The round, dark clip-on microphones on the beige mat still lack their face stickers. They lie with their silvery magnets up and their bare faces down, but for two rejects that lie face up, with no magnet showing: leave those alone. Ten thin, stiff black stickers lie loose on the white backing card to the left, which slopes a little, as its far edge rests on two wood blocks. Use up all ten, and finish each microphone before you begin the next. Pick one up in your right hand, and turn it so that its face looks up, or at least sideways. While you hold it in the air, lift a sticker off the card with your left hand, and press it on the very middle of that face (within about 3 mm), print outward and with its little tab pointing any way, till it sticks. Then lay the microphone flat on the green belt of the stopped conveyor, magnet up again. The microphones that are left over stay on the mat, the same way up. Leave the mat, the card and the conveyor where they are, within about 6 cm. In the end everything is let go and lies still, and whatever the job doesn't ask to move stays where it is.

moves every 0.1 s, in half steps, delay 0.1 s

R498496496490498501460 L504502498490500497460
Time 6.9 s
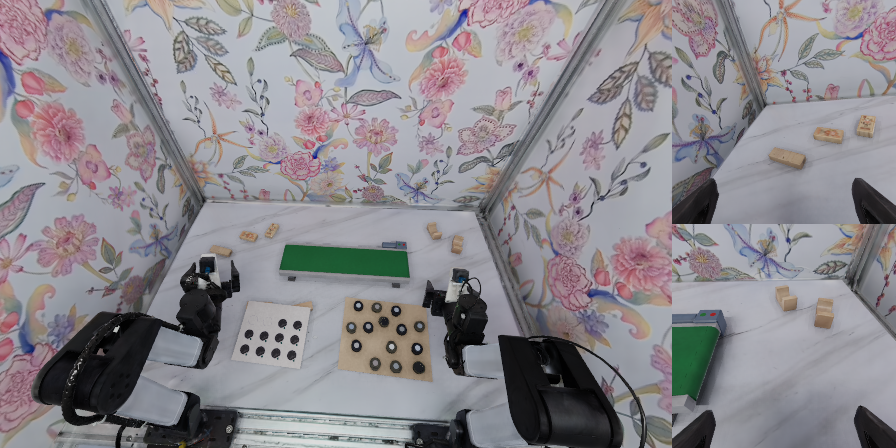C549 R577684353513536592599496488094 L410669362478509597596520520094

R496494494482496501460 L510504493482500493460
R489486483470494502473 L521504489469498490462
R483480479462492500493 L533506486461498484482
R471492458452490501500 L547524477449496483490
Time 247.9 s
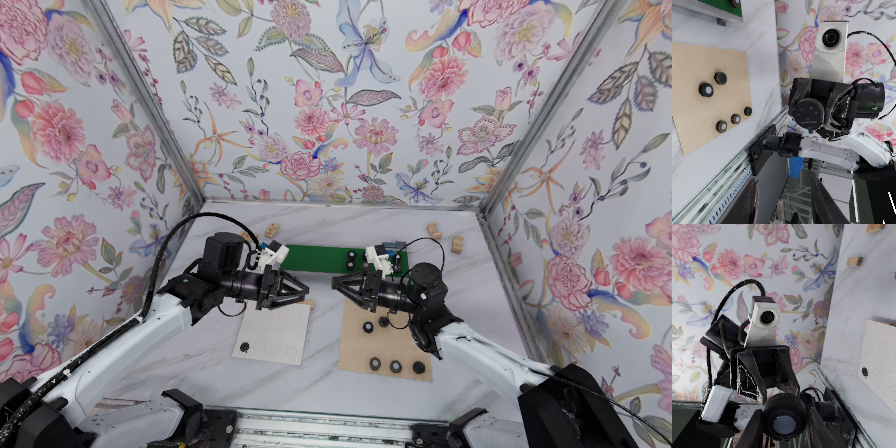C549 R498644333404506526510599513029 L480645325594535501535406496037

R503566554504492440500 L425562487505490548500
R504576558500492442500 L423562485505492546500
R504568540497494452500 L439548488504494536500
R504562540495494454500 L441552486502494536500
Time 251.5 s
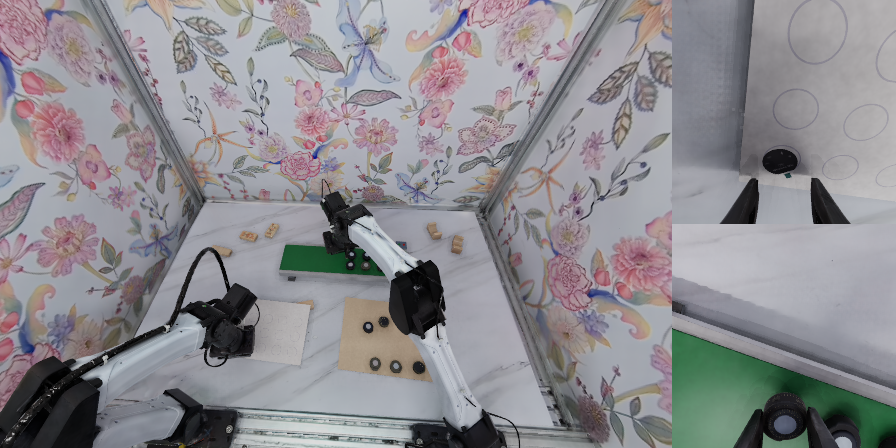C549 R498687388487594532596504528029 L435700312504600506599495512037

R493520476490496497500 L493492512504494508500
R493520476490496497500 L493494510502496508500
R493520478490498497500 L492498502500498506500
R497520480490498497500 L494500498
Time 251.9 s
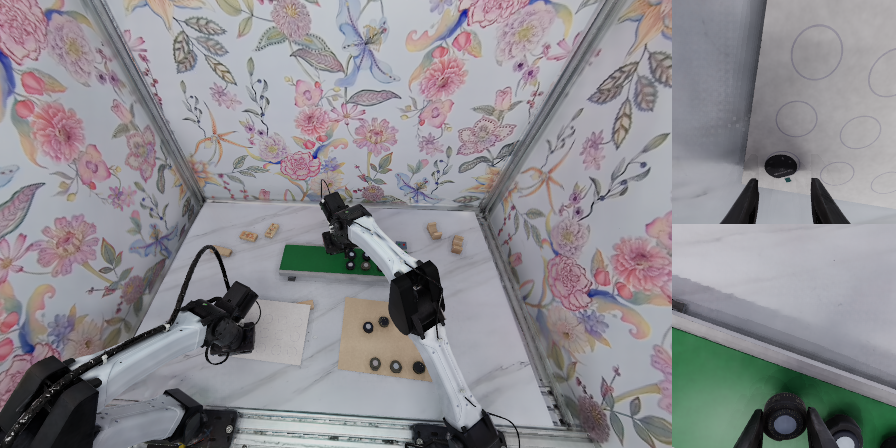C549 R497687388487594532596503529029 L434699314502600509599497514037

R501514486492498496500 L496502494
R502502494 L498502494
R500492500 L500502496
R500492502
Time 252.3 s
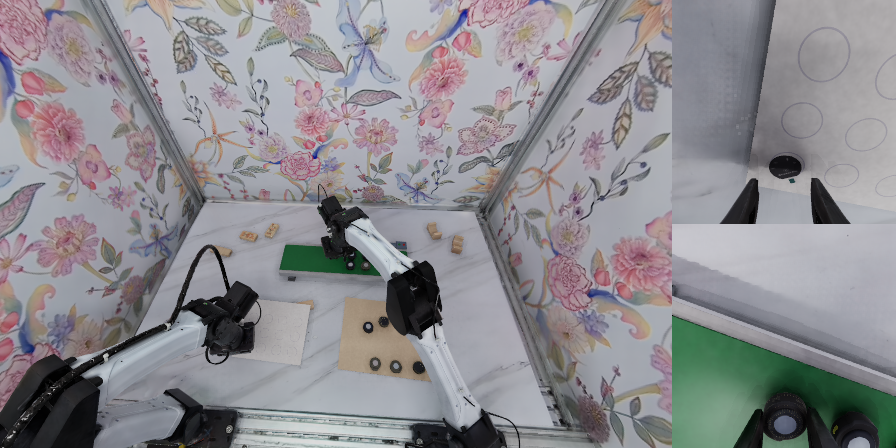C549 R497690385489596527596502530029 L434699314500600509599499514037

R498494502
R498496502
R500496504
R500496504
R500496504
R500496502
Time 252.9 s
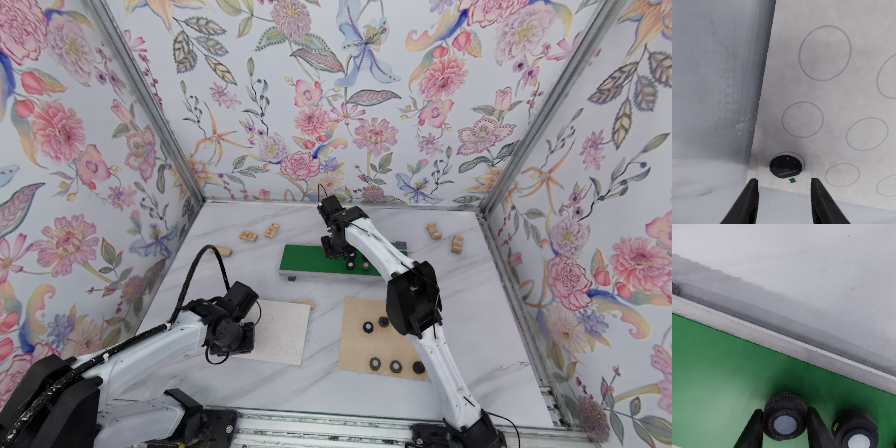C549 R497690385489596527595503530029 L434699314500600509599499514037

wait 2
R500500502 L500504500
R500504502 L500506502
R500502502502502502514 L500508502
R500500502500502502512 L500506504
R502492498502494502507 L500506506
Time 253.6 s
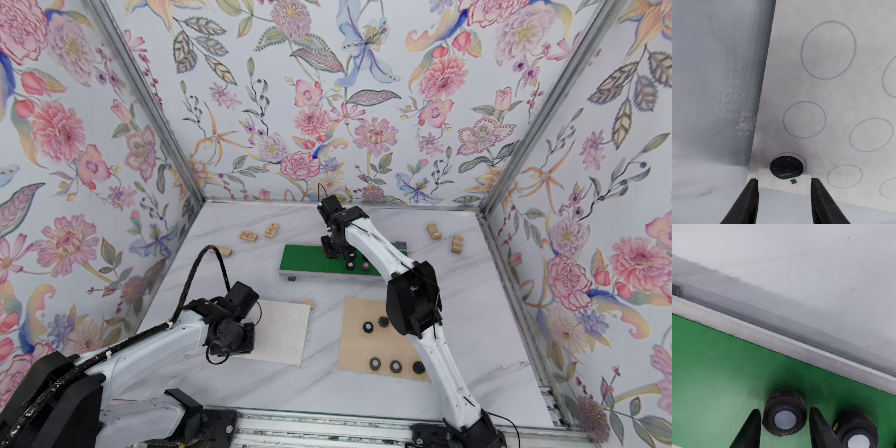C549 R497690385488595528595503530037 L434700314499600508599500514037

R504480494504488502500 L500506504
R511466479508478502500 L500506504
R514444467512472503500 L500506502
R519422451518466507508 L500506502
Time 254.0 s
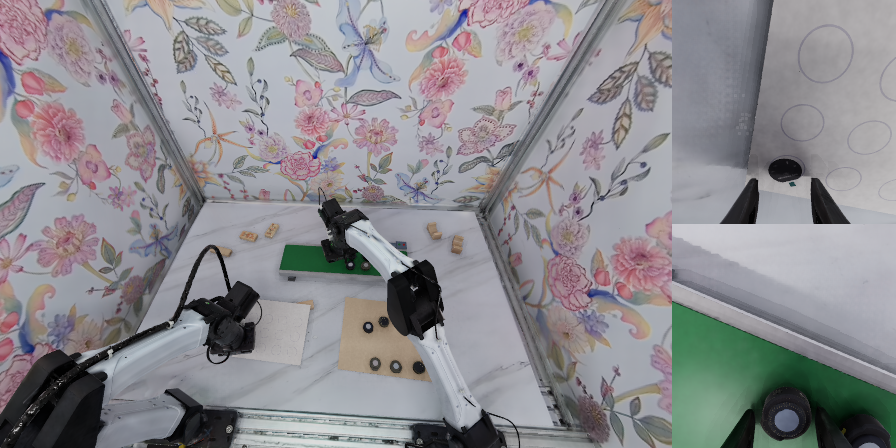C549 R498692382488596525593502536041 L434700314499600508599499514037

R519416447525464511508 L498508500
R512430465523472511505 L498508500
R512442465523476509500 L498508500
R516456459523476509500 L500504500
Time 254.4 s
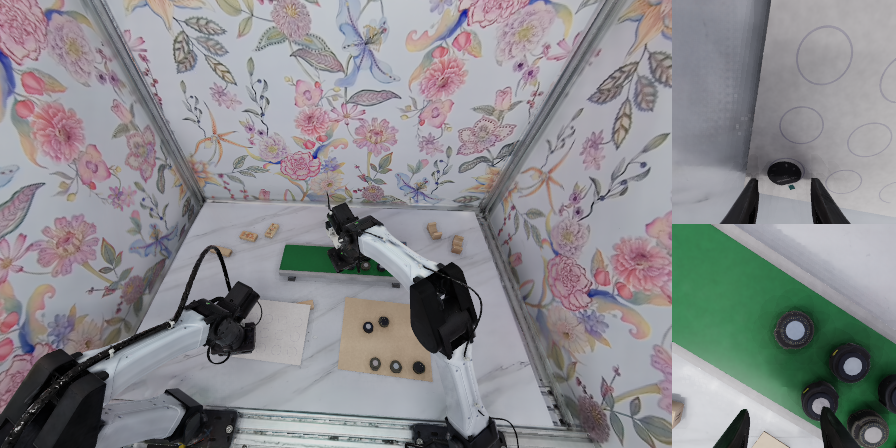C549 R501682372481594529586502551048 L434701314500600509599499513037

R526470438516476505500 L500504500
R528466432518476505500
R522462439521476509500
R524468434520476507500 L498502500
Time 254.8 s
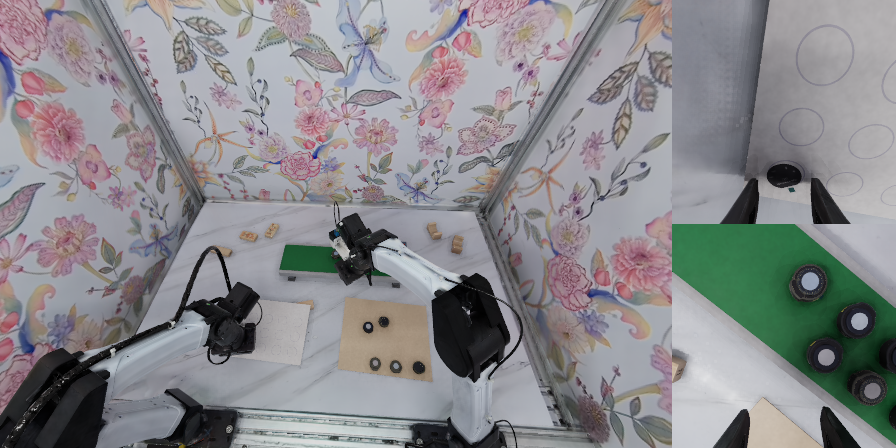C549 R507682359479593529580500560048 L434701314500600509599499513037

R524480432516474505500 L498502500
R526492430512474503500 L498502500
R526500430510474501500 L500502500
R526512428506474498500 L500502500
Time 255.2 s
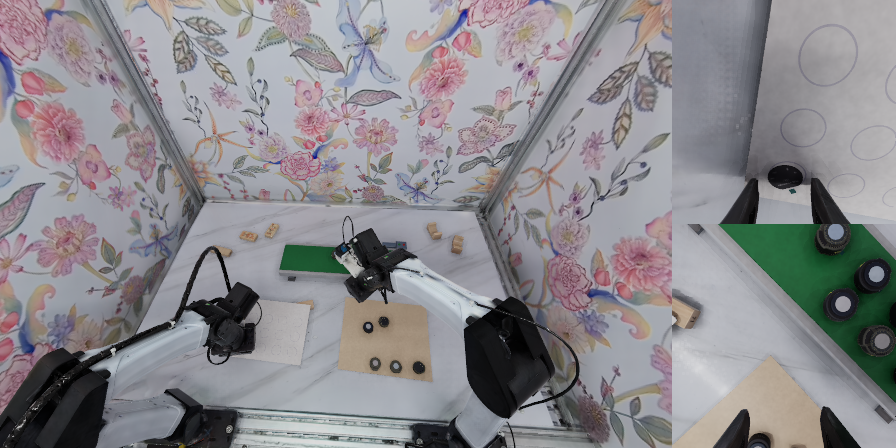C549 R513681347475592529573498569048 L434702314500600509599499514037

R526522428502474496500 L500502500
R522528431500474494500 L500502500
R518540435496470492500 L500504500
R515544443493468490500
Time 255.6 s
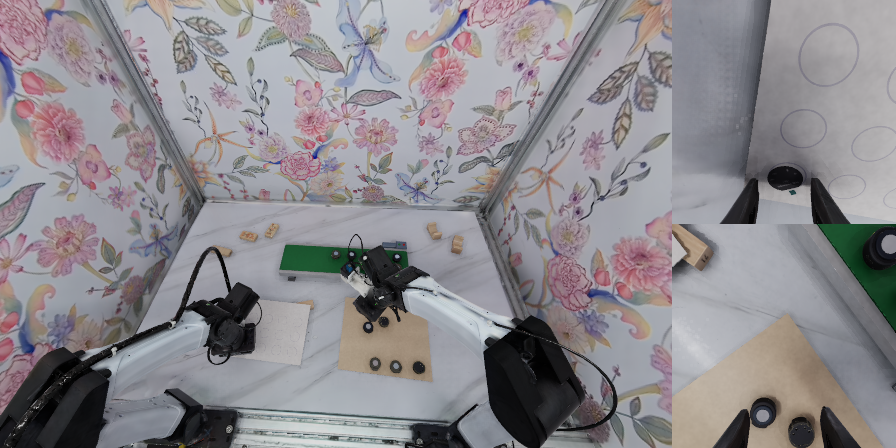C549 R517686338476594525565497576048 L434702314500600509599499514037

R507536457494474492500
R504536466494472492500
R504540470489472491500 L500502502
R504544470489474491500
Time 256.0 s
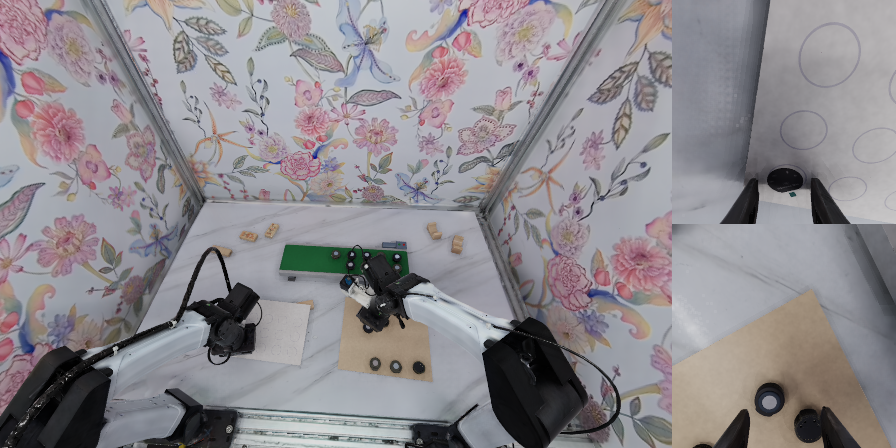C549 R518690333478596519554496584048 L434702315500600509599499514037

R506546470487476491500
R506540470487480491500 L500502500
R506536472488482493500
R506534474488488493500
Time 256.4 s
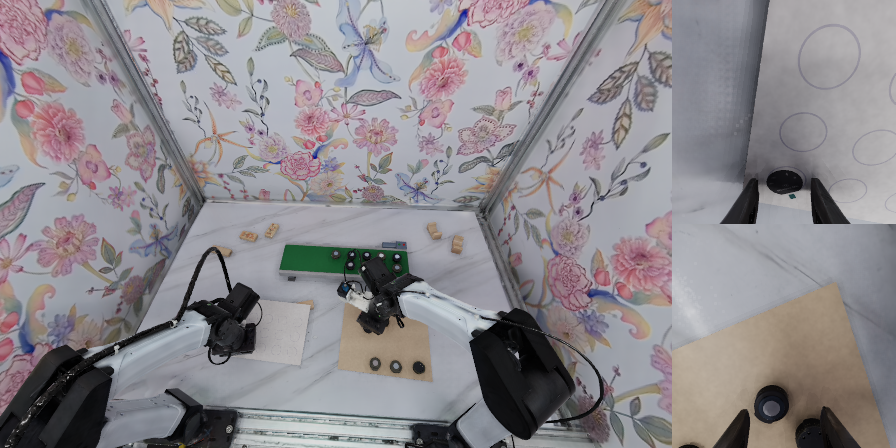C549 R519695332480597514546497589048 L434702315500600509599499514037

R505532476488492495500 L500502500
R505526478488494495500
R503524478490496495500 L500504500
R503520480490496497500
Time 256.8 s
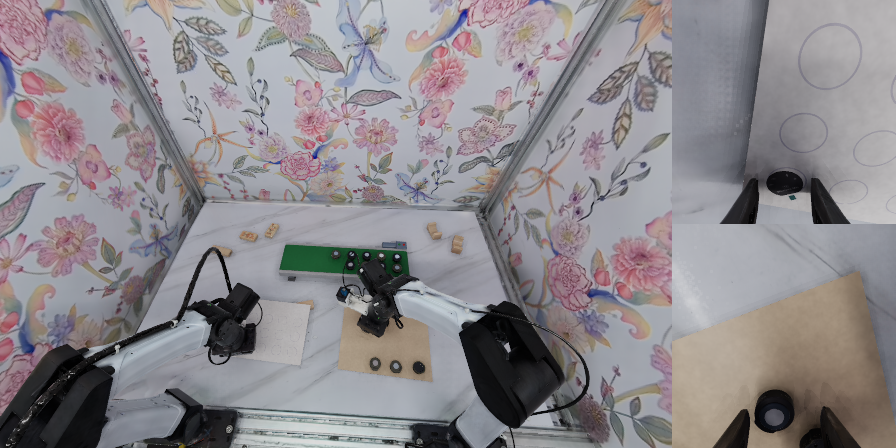C549 R519698331482598510544499590048 L434703315500600509599499514037

R501516482492498496500
R501516484492498496500
R501512484494498498500
R499510486494498498500
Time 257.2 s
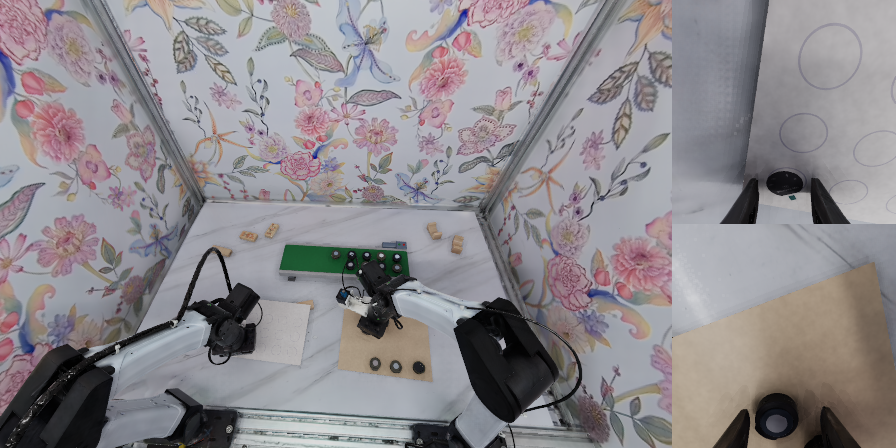C549 R519700331483598508544500590048 L434703315500600509599499514037

R499506486
R499506486
R499506486
R499506486
R499506488
R501506488
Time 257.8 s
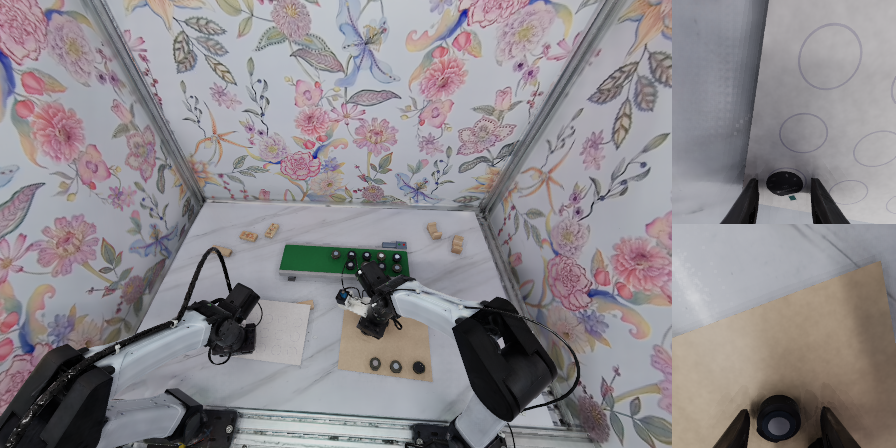C549 R519700330483598507543501590048 L434703315500600509599499514037

R503504490
R504502492
R502502494
R502502496
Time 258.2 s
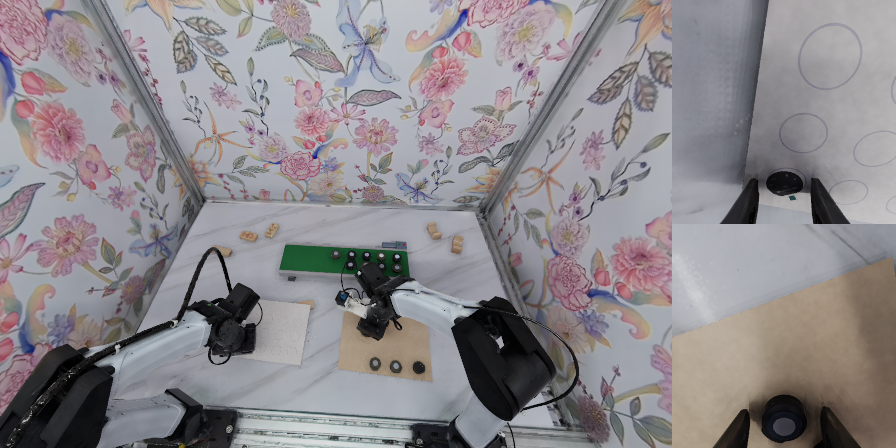C549 R519701329483598506543502590048 L434703315500600509599499514037

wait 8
R502504500
R500502500500500500474
R500502502500500500474
R500502502500500500486
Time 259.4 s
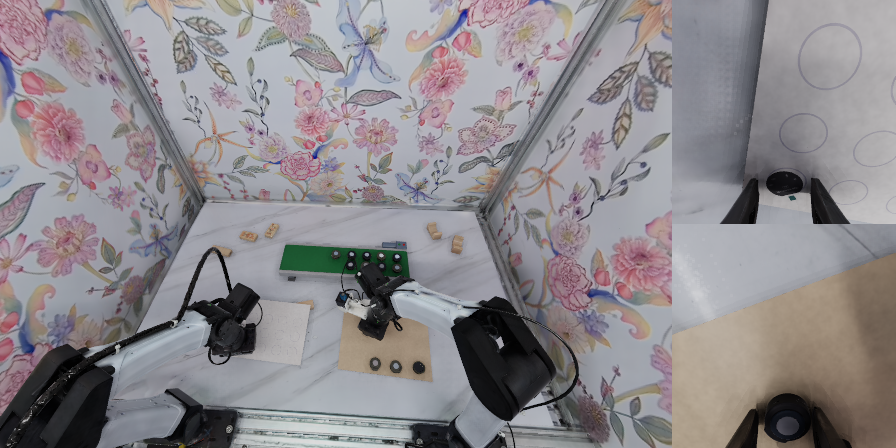C549 R519701329484598505543502590033 L434703315500600509599499514037

R500502502500500500494
R500502502500500500494
R500500502500500500494
R500490502500500500504
R500480502
R498470502496504508500
R498462502491508517500
R492448504488516529500
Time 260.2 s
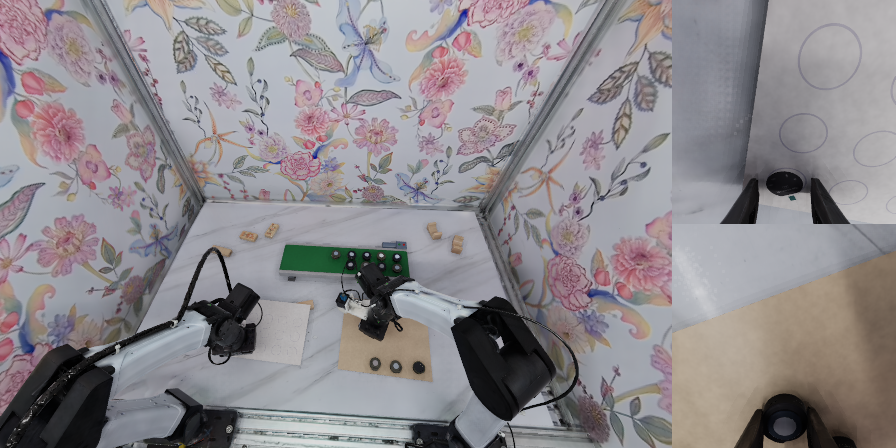C549 R519701327483599503543505590029 L434703315500600509599499514037

R489434511484522537500
R481418511485524545500 L500502500500500500483
R473408510485526549500 L500502500500500500483
R468404506483526551500 L496502498498500502491
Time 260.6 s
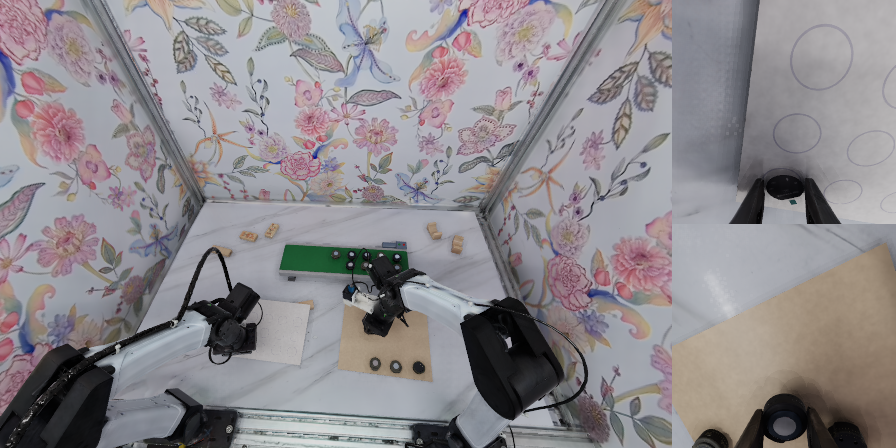C549 R520696328469595496550520584029 L435703315502600509599497513026

R466402504481526551500 L492502495
R464402504481526553500 L492502495
R464402502481526553500 L492502495
R462400500481526553500 L492502495498498504506
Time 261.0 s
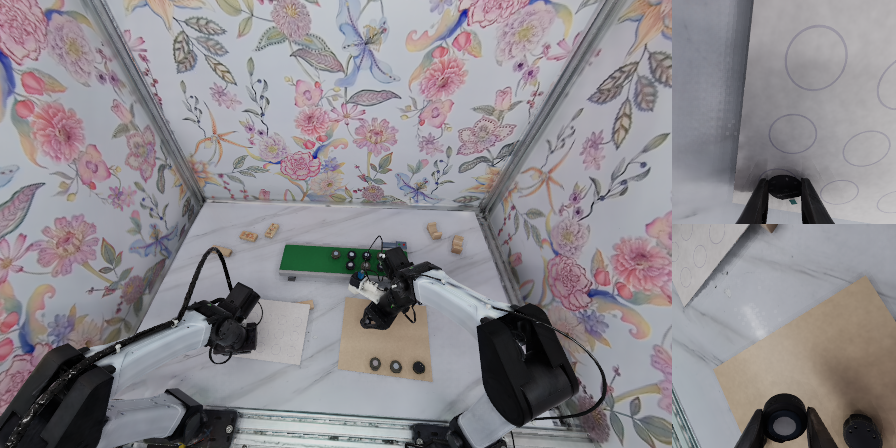C549 R517687328449585492554540574029 L435703315502600509599497513023

R460400502481526555500 L492502495
R460402502481524555500 L492496495
R460402502481524555500 L492488493
R460406500481524555500 L492478493
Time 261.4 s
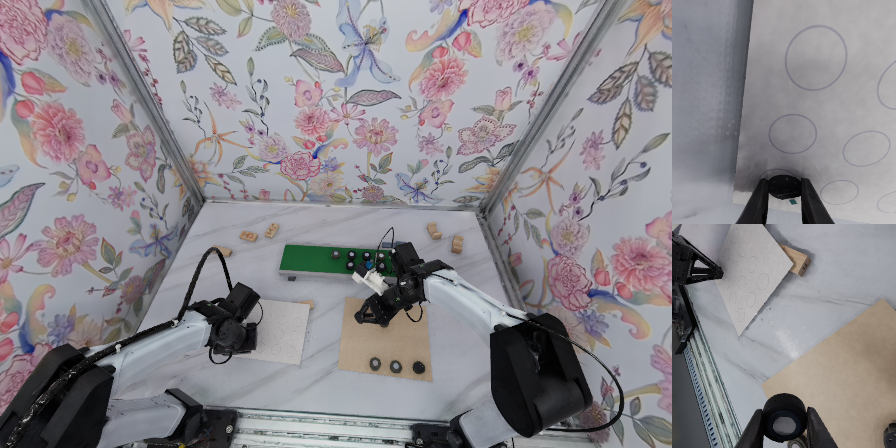C549 R512677328430571491552559561029 L435703315502600509599497513023

R460408500481524555500 L491466491
R460406502481524557500 L496452492500500492500
R460404506481524557500 L504436500501502480500
R460400508483524557500 L519418511506506464500
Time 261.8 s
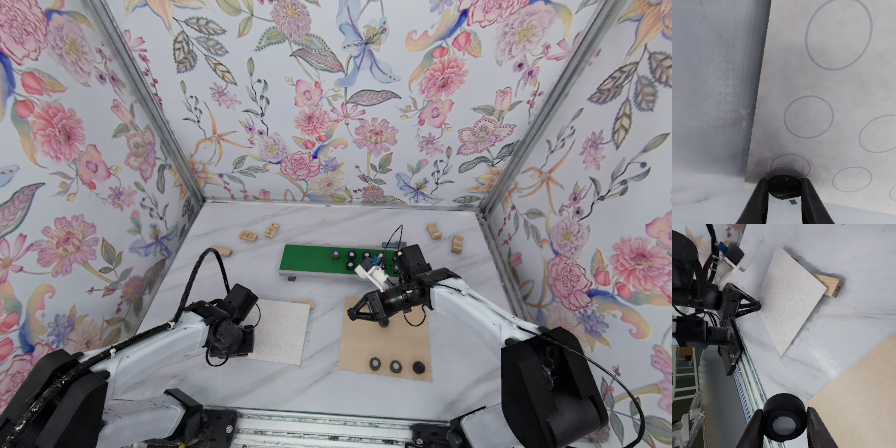C549 R507670326415553493545577545029 L433701313501600507599498514023

R461398510483522557500 L533408512507510453500
R461394514485522557500 L549398509507514445500
R457392513485520557500 L562390506506518441500
R459394511487518553500 L573388510506518441500
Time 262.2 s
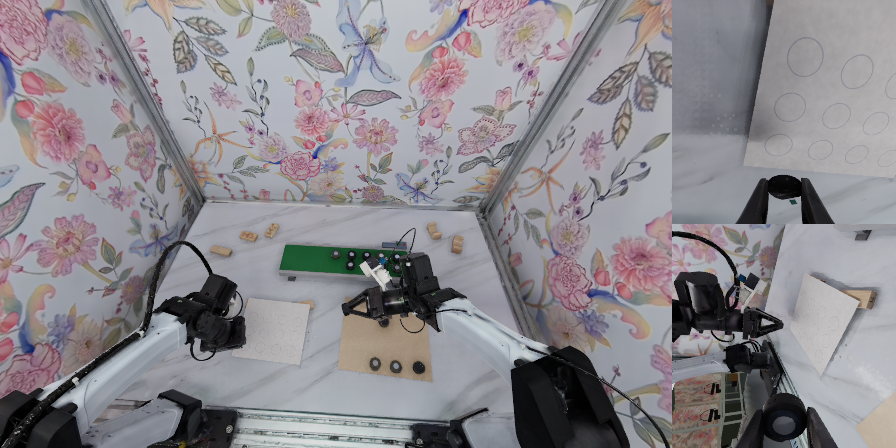C549 R503663326405533501532591526029 L434691315520598510597479514023

R465396510491516551500 L577388509509518443500
R475400512499514544500 L568402506507516451500
R481406511499516542500 L569402508509514453500
R485416513497518542500 L571398512509514451500
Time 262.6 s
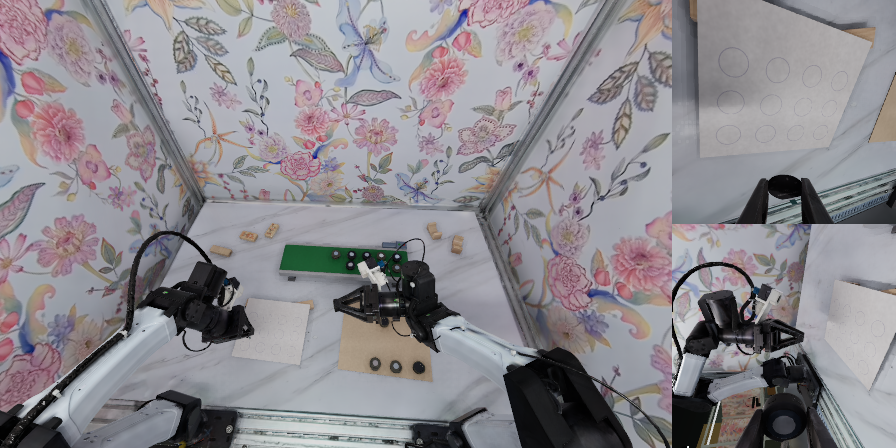C549 R498656326401513507514599510029 L444679317543590509589456508023

R489428513498518536500 L567402514511512455500
R491436515496520536500 L571400516511512451500
R493434514494522538500 L575400515509512449500
R495438514498522536500 L571404518509512453500
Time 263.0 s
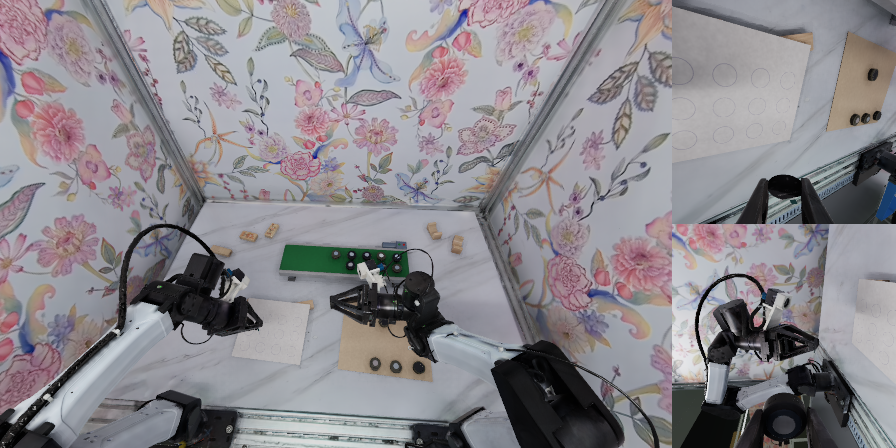C549 R496653325401502512502600499029 L451670318559581509581441505023

R499440514498520532500 L578398523511512449500
R501438514502520530500 L584392525511512447500
R503440512506518528500 L577398521511512451500
R503448510507514522500 L582392523511512449500
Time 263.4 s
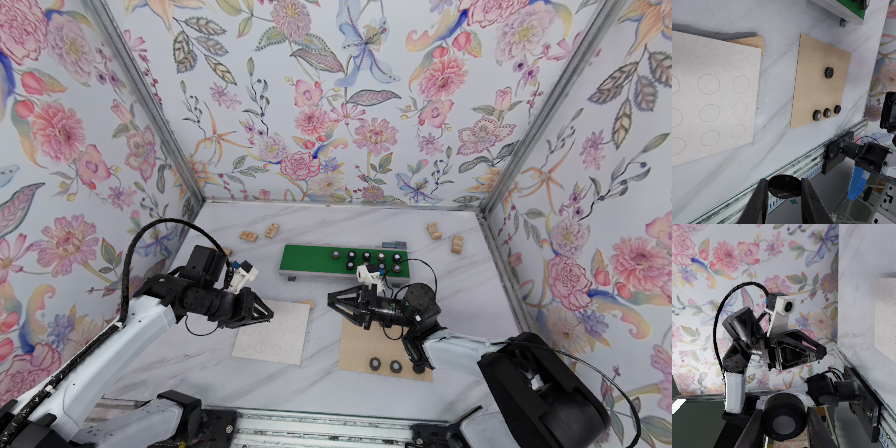C549 R494651326402494519492599491029 L460662321572569507569428502023

R505452510511512517500 L584392523511512447500
R505454510513510513500 L581394521511512449500
R502458508515508511500 L575398519509512447500
R502458506515508511500 L567402518509512449500
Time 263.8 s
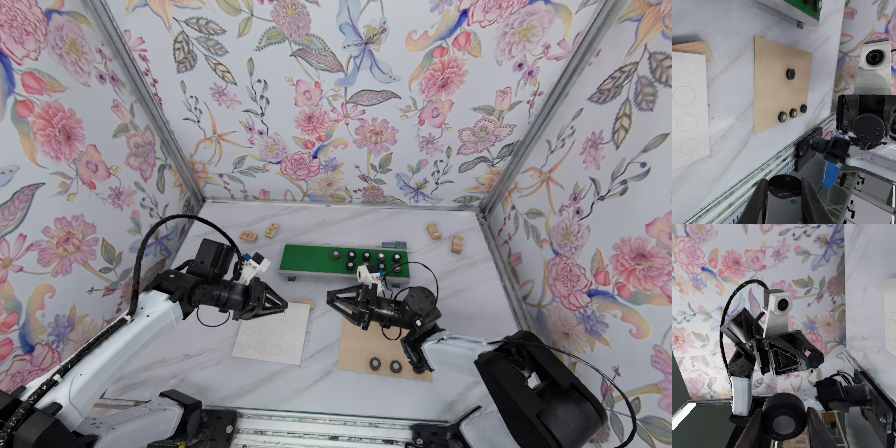C549 R494650326403492521490599489028 L469656324583556504556417502023

R502458506517508511500 L559408514509512451500
R502458506517508511500 L551418507509514457500
R504456506517508511500 L542428499505514458500
R502460504515506509500 L538438496503514458500
